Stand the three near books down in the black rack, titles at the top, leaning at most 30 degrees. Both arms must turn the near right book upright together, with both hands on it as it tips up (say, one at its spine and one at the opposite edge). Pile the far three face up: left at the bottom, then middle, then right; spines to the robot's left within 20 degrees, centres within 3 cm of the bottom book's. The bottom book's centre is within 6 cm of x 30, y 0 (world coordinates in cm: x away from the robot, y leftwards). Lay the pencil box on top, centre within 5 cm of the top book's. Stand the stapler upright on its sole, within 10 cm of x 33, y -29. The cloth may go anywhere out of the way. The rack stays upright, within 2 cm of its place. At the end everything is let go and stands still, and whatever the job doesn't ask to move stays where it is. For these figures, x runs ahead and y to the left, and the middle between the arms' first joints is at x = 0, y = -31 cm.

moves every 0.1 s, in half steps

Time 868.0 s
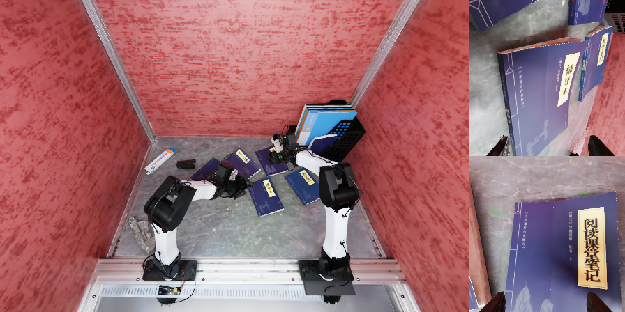C551 R556708410471579553593510536059 L523708363578558523555418518058

R477500365429468546500
R478486364429472548500
R480478364429478553500
R480476364430484555500
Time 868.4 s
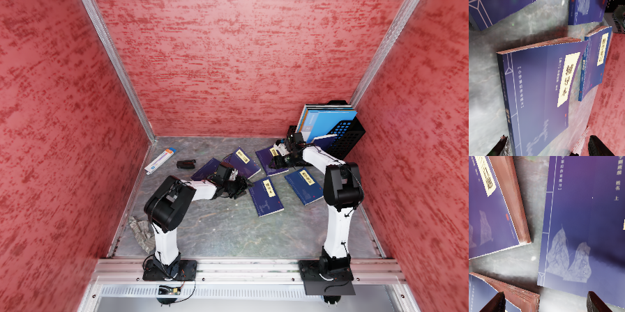C551 R555707395450583524584540537059 L523708363578558523555418518058

R481472367430490560500
R483468372428494563500
R487494388429500566500
R487526401429506566500
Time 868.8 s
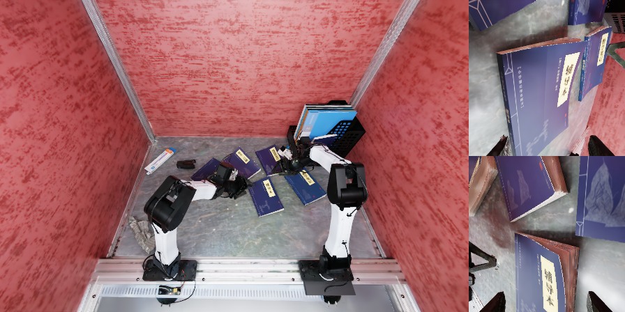C551 R556704382430571502570568523059 L523708363579558523555418518058

R485534424445506551500
R484524439460504534500
R484496459478500523500
R486486473487500518500
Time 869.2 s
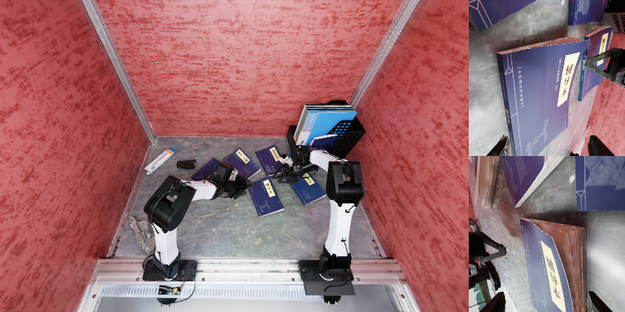C551 R555709377421562493561579510059 L523708363579558523555418518058

R488490474486500516500
R490492473485500513500
R493496477487500509500
R495500482490500506500
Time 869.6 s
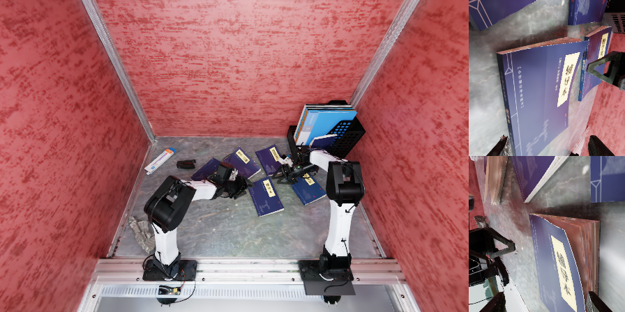C551 R554707375419557491557582507059 L523708363579558523555418518058

R499502488494500504500
R501504494
hold
R502504501
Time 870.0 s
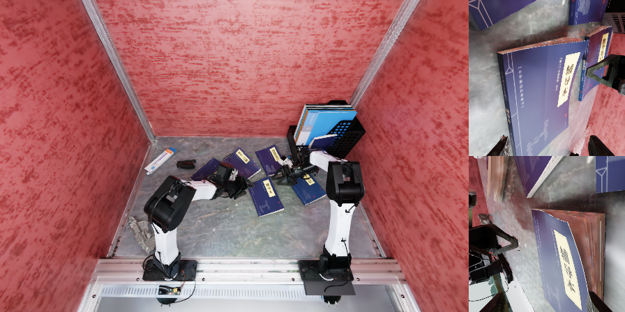C551 R554707373418556490555583505059 L523708363578558523555418518058

R503504504
R503504504
R503502504
R501502503
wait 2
R501526503 L504526502
R501552503 L509552504
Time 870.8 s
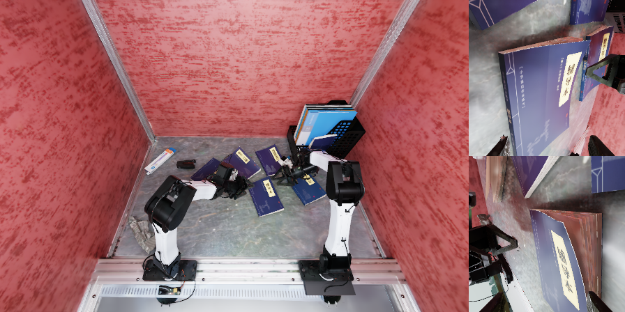C551 R554709373418556490555583505059 L523710363578558522555419518058

R501562503 L507562503
R500560500 L505556503
R500542504 L502532505506500496500
R499528506507500499500 L501526503506500496500
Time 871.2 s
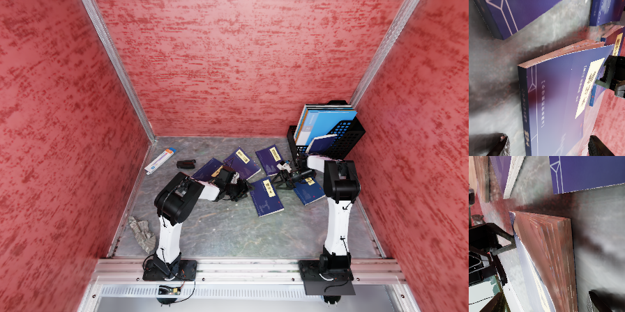C551 R554717373417555489555583503059 L525717364579557522555418517058

R497522505505500498500 L497528496
R497524501 L493530492
R494522499 L495528491496498505500
R489520495 L497526492495498506500
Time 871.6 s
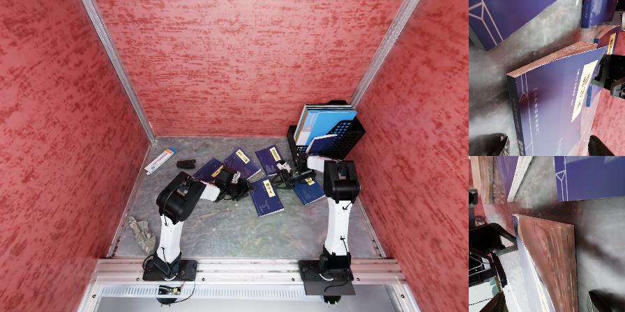C551 R553717374416553490553585505059 L526717365581554522553416514058

R484518492 L503522493495498506500
R482516491498500495500 L509520495496498505500
R483518490500498491500 L506520496494496504500
R484516488498498490500 L503518499494496504500
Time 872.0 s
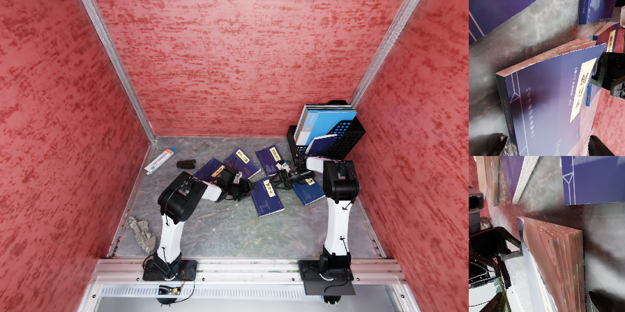C551 R552716374414551491551586504059 L528717365581554522553416513058

R484514486499498488500 L504514500496496505500
R478514485498496490500 L508510502496496503500
R476512484498496490500 L513506502
R474508481497494492500 L514502502500498500500
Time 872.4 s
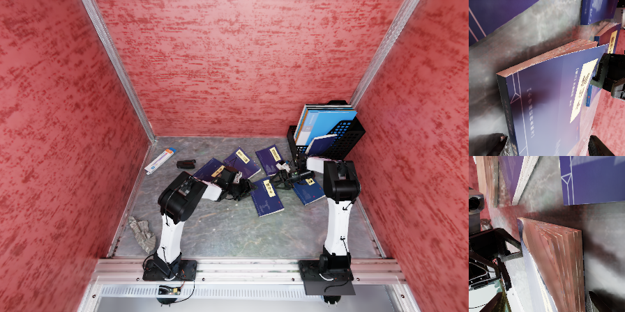C551 R552716374414551492551586503059 L528717365581555521553416514058

R474510481497494492500 L514502502
R475510482497494492500 L514502502
R475510482497494492500 L514502502
R475508482499494493500 L514502502
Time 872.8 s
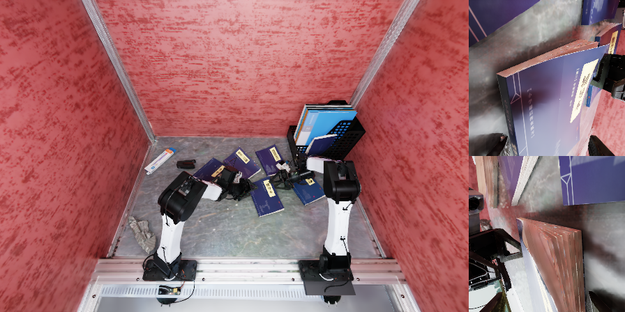C551 R552716374415551492551586503059 L528717365581555521553417515058

R474508481499492493500 L513502502
R475508482499492493500 L513502502
R475508482497492492500 L513502502
R475508482497492492500 L514502502
R475508482497492492500 L513502502
R475508482497492492500 L513502502
R475508482497492492500 L514502502
R475508482497492492500 L513502502
R475508482497492492500 L513502502
R475506482496492494500 L520494505504498497500
R475504482495492496500 L526484506506500496500
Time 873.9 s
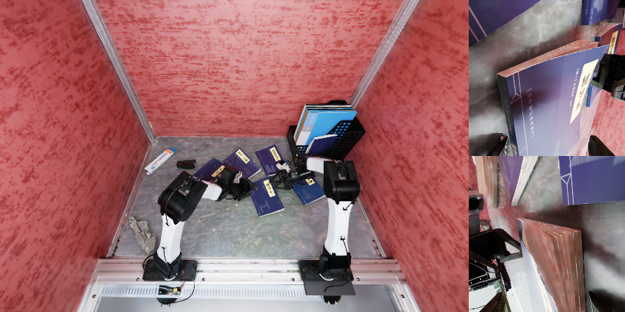C551 R552716374415552493551586503059 L528717365581555521553417515058

R478494481497492496500 L524476505507500494500
R478484481499492497500 L523466502509500495500
R478472481506492501500 L522460500514498498500
R478460481514492502500 L521452499521496503500
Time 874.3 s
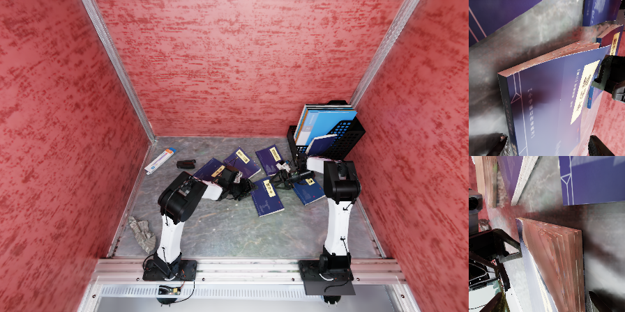C551 R552716374415552493552585504059 L529717365579557522555418515058

R480450477518492504500 L520444496523498502500
R479438479521494508500 L517432492527500499500
R476430486522494510500 L515422496529502496500
R477428489521496512500 L514418498529504494500
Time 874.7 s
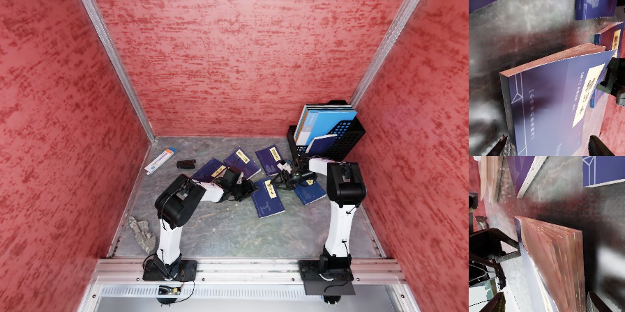C551 R552713371416554495553584510059 L529713363576560526559420511059

R470432497519496511500 L512422499528510493500
R464438501517496510500 L508426497525516490500
R454448509511494510500 L498438504519518489500
R445458514507494508500 L490448513515520487500
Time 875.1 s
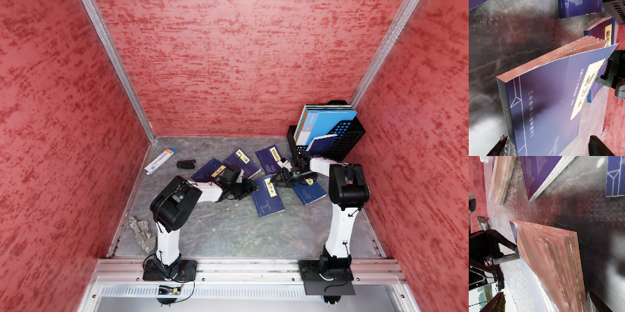C551 R551709372416554498553584515059 L528710362576560525561421504059

R431462520506494507500 L476452526511522485500
R422464529504492506500 L470450539513522486500
R419470530502492505500 L467450551514522484500
R420480529499492506500 L469456552513522486500
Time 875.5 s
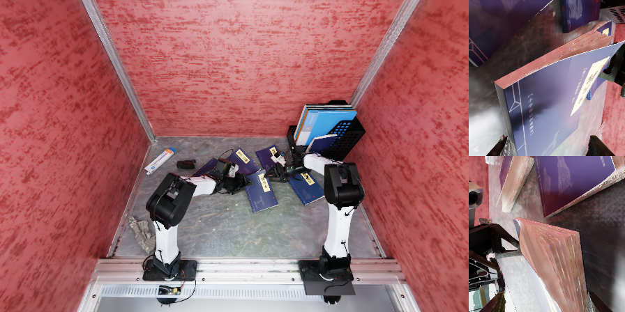C551 R543706377416554498552583520059 L520708369578558521559420502059

R425486518496492505500 L474464545513520486500
R430486513495492506500 L482466538512518488500
R438482504495492506500 L493466530512516488500
R446480497495492506500 L500464524510514487500
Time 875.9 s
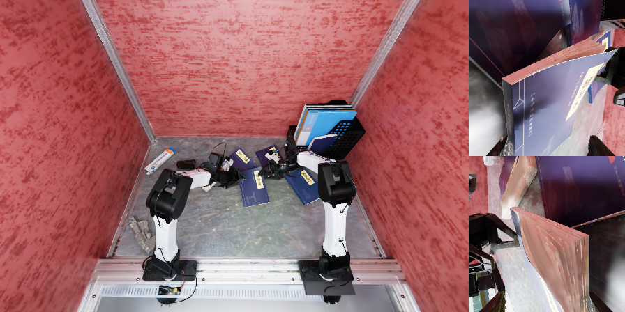C551 R537707381416555496553582520059 L514707376579558519559419500059

R456492490488492506500 L510476516503512484500
R461504488483492508500 L517488510497510483500
R465518490480494504500 L519502507492508483500
R468524489481494502500 L519508507489508486500
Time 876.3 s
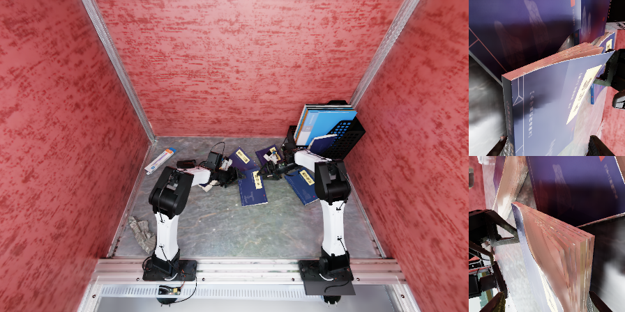C551 R536711382417555492554583515059 L513711377580558516559419503059

R471520495486496502500 L514506509493504488500
R476514504492496503500 L507506514495502491500
R477504502496496503500 L506496512500502491500
R485506504495498502500 L498504513496500494500
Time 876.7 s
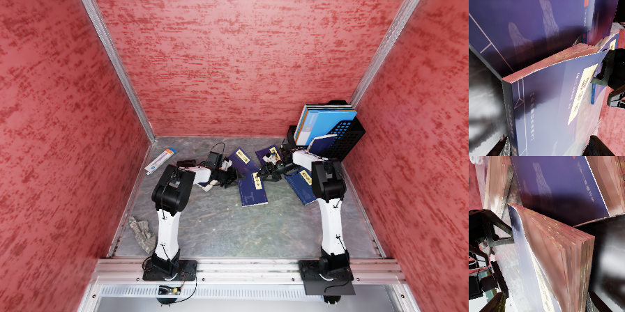C551 R536714383418556489555583510059 L513713378581557513557418506059

R489508504496498500500 L492512512495498496500
R495510506494498499500 L488514512493498497500
R499510506495498497500 L485516508492496498500
R497502505 L488510506494496499500
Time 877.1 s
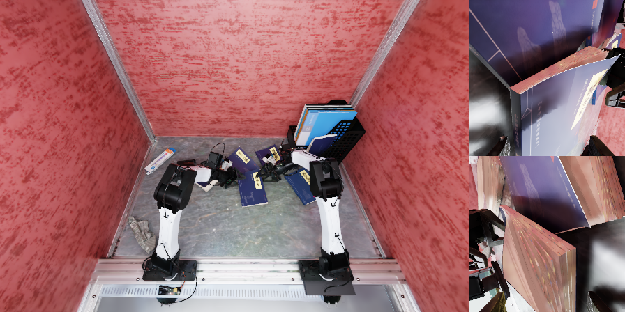C551 R536716383418556486556583507059 L513715379581557512557418508059

R503494504 L480504504494496499500
R506492505 L475502501494496499500
R511492505 L471502502
R516494508 L469500501
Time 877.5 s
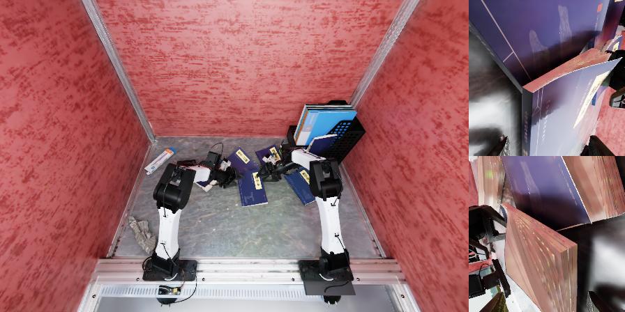C551 R537715383418556485556583507059 L511716379581557512556418510059

R514496507 L477498498
R508498506 L482498496
R502498505 L486498496
R499498506 L488496497
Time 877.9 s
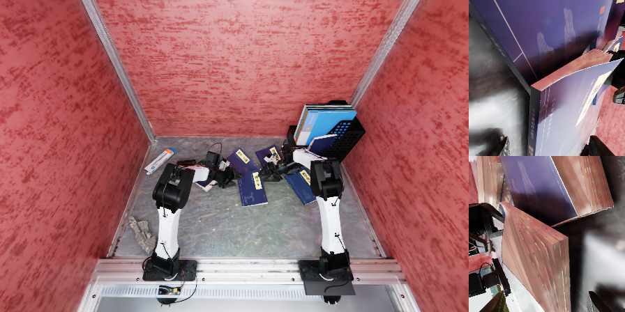C551 R539715383418556485556583507059 L510716379581557511557418510059

R499498506 L488498497
R497498505 L488498497
L490498498
L493498497
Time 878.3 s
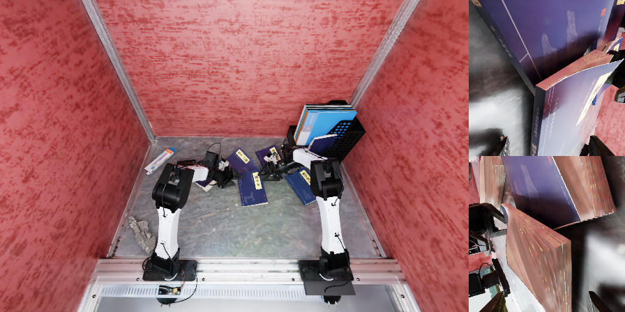C551 R539715384418556485555583508059 L509716379581557511556418511059

L495496496
L499494497
L500492500
L499492502
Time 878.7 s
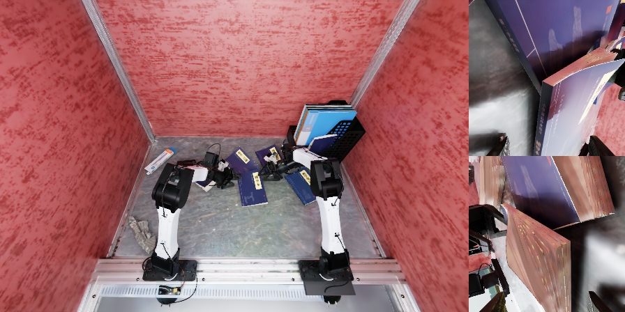C551 R539715384419556486556583508059 L508716379581557511556418512059

L499492502
L499494502
hold
hold
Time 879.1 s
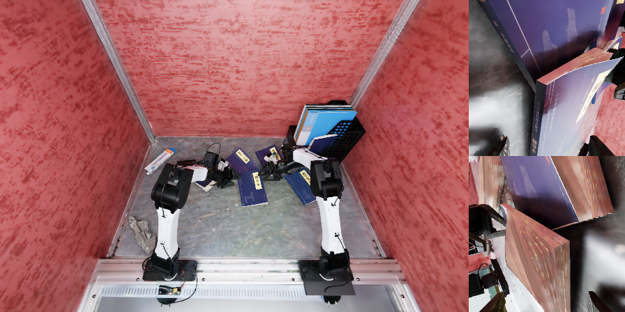C551 R539715384419556486556583508059 L508715379581557511556418511059

hold
R501510494 L503508495
R500520487500502500500 L505516489500502500500
R498526486 L507520490
R498524486 L511520496
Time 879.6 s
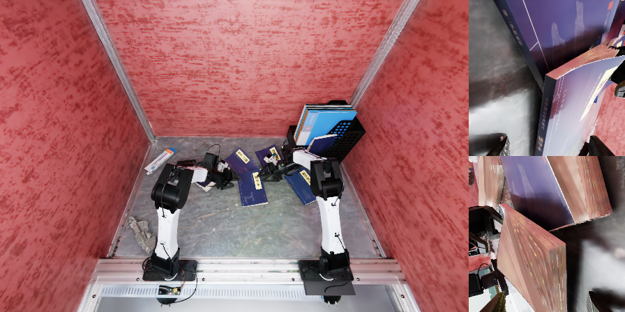C551 R538716384417554487554584509059 L508717378581557511556418512059

R498516490 L515514501
R497514488496502494500 L518512500
R491512487496502494500 L525508503503502499500
R484510483496500494500 L534506503
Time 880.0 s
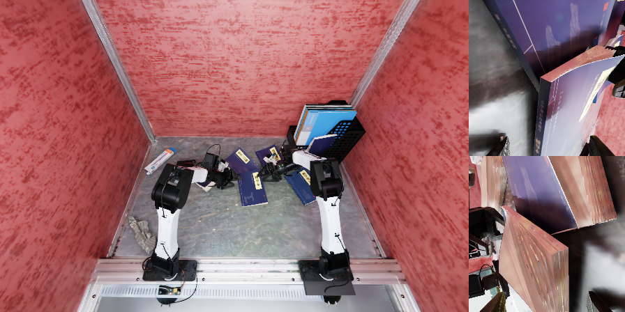C551 R537717384416553487553585509059 L509716378582556511556417510059

R479508483496500494500 L539506503
R477506483496500494500 L539508507
R480506482496500494500 L531508510
R482504482497500492500 L524508514
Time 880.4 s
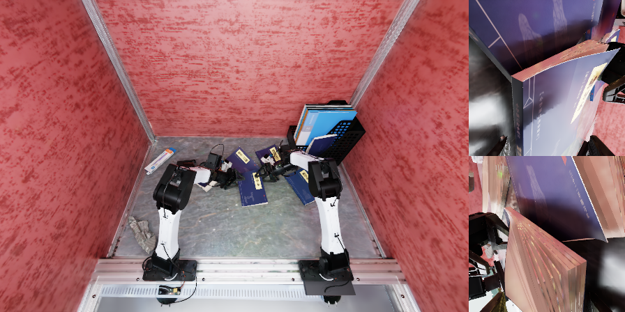C551 R534717383416553487552585509059 L513715377583555510555417508059

R480500482513502495500 L524510514514496504500
R475498482528502498500 L527508513528494507500
R477492483532502506495 L527502508536496499494
R477486492533500515495 L526492506538498489494
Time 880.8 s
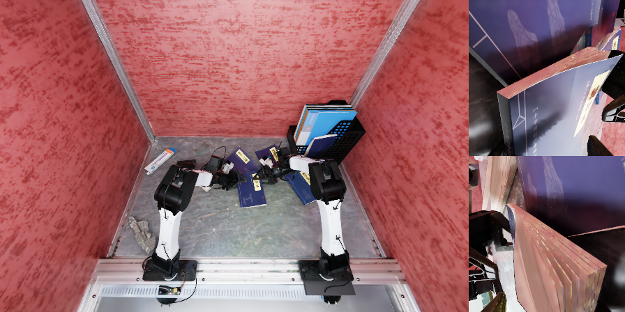C551 R531717380415553492551584517056 L515717376582555516556417501055

R484474497532498526488 L522472510543500478489
R488462497534494536491 L521458512549504472492
R493446492537490544487 L519444507553508468487
R498430490539488547492 L518430504557512463491
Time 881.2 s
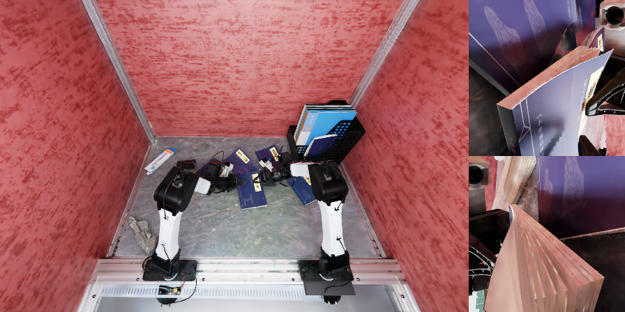C551 R530718377409542495539588527040 L515716375587544523548413485040

R501420489543484549487 L517428501556514460487
R503410493545484550491 L514430498556516462491
R504418497541484544465 L512446503547514467465
R502440496537486535469 L510462502540516472469
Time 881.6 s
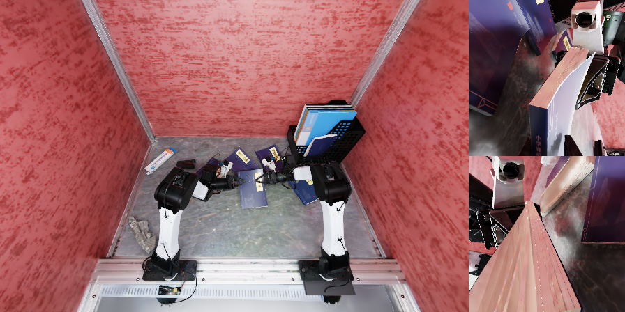C551 R530708375402518492513590542019 L515708374594525524532412465021

R503466504527494517479 L513470502530514479480
R504492506517502501484 L512488503517504488480
R503504508510506494487 L512500503507500494480
R503508508506508492487 L509504504
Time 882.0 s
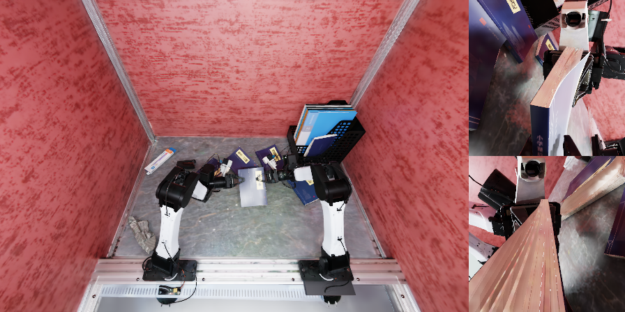C551 R530704375401510489503588548014 L515705374596517522525414456020

R502510510506508492487 L509506504
R502510510504508491490 L509508504
R500510509504508491490 L509506504
R500508509502508490490 L509504504
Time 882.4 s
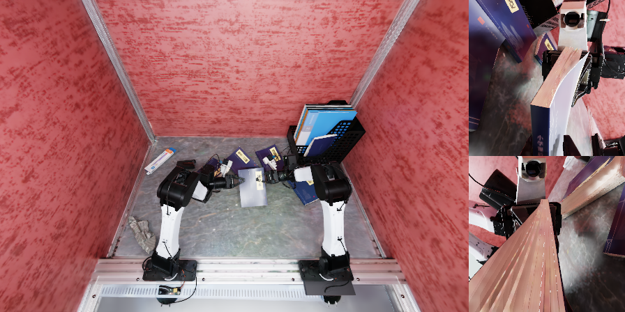C551 R531705374401510489504587549014 L516706374596516522524414455019

R499506511504506491490 L506502505
R501504512503506493490 L506500505
R500504513503506493490 L506498507
R500502513503506493490 L506498507
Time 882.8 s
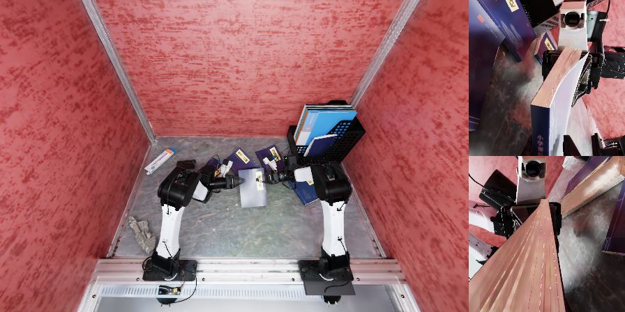C551 R531705374401510489504587549014 L516706374596515521524414455019

R500502513503506493490 L504498506
R501504512503506493490 L504500506
R501506512503506493490 L502502505
R499508511501506494490 L502502505
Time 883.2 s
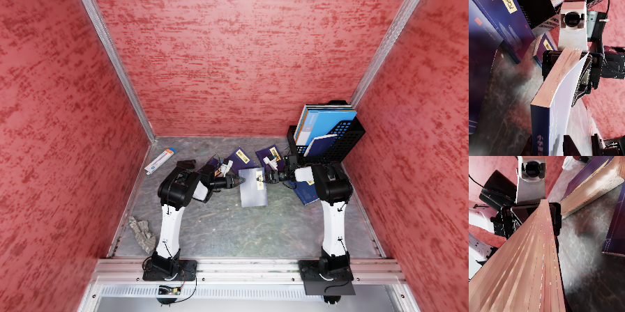C551 R531705375401511490504587549014 L516705374597515521523414454019

R499508511501506494490 L503504504
R499508511503506495490 L501504503
R499508511503506495490 L501504503
R499508511501506494490 L501504503
R499508511503506495490 L501504503
